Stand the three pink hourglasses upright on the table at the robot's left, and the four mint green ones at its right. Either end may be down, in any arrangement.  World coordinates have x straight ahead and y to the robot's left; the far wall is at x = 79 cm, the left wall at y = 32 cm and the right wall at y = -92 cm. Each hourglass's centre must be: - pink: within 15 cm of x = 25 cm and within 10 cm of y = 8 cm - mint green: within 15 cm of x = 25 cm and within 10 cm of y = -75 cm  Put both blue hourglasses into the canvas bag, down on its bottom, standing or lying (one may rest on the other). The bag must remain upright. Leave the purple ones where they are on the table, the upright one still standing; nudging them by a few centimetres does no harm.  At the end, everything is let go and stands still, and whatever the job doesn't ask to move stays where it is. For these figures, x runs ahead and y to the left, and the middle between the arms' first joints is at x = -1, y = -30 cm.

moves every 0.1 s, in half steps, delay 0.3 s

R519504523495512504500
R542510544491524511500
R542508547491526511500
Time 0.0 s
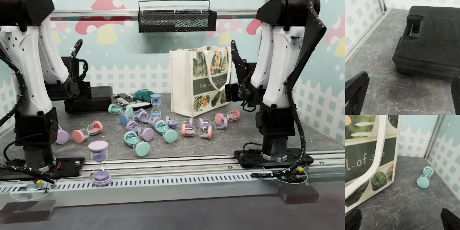C521 R571562489511517598598483492093 L402563481463528589593504537093

R555514549489532515483
R563522547486534517483
R560522544487532515491
R566522546487532518484
R567524545485532519484
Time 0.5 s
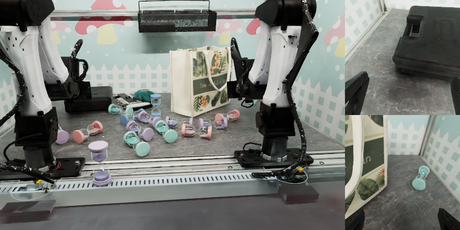C521 R577563498522523595597487481077 L402563481463528589593504537093

R567526547486532520491
R567524552486530520495
R566528554487526523495
R570528556487524523500
R561528562489522524500
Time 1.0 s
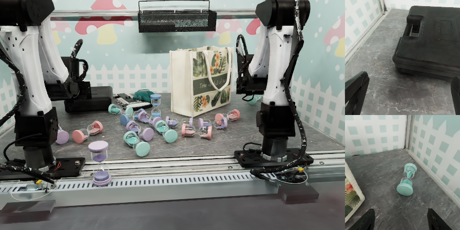C521 R588565509535531588593495465059 L402563481463528589593504537093

R549530567488518525500
R536532566490514526500
R524528543491510520500
R513532533492506518500
R504534530491504516500
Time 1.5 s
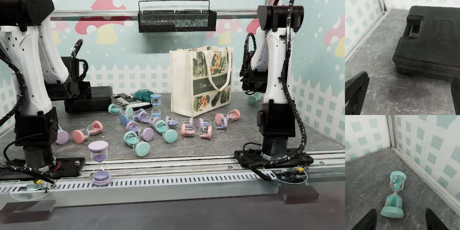C521 R600567523542540581588504453057 L402563481463528589593504537093

R500532537494504515500
R500526532495504513500
R499522527496504511500
R499518522499504511500
R499516522500504509500
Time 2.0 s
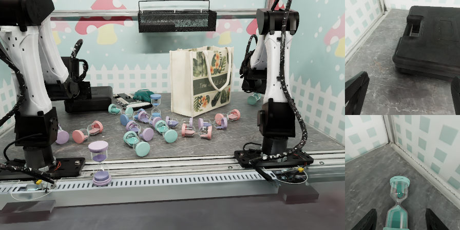C521 R601572529541547578586508450057 L402563481463528589593504537093

R500516521498504508500
R500514521498504508500
R500512521498504508500
R499510513499502506500
R500508509
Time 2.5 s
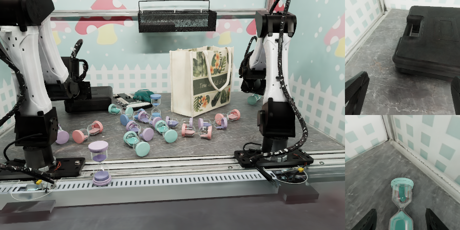C521 R602574533540550577585511448057 L402563481463528589593504537093

R500508504
R500506504
R499506506
R499506506
R501504507
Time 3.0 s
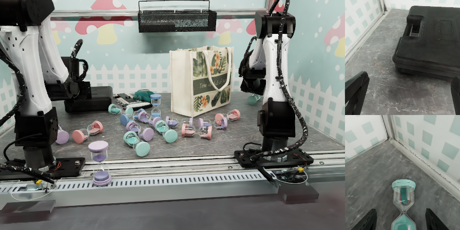C521 R602575534540551576585512448057 L402563481463528589593504537093

R500502504
hold
hold
hold
R504514505
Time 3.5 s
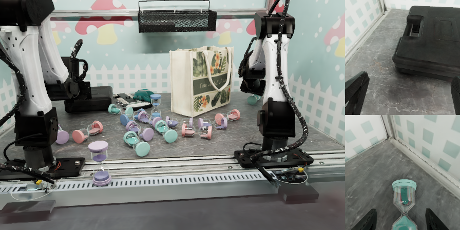C521 R602576534540552576584513447057 L402563481463528589593504537093

R507526508500502500500
R507530508
R506524510
R506510513505502498500
R506500517508500498500
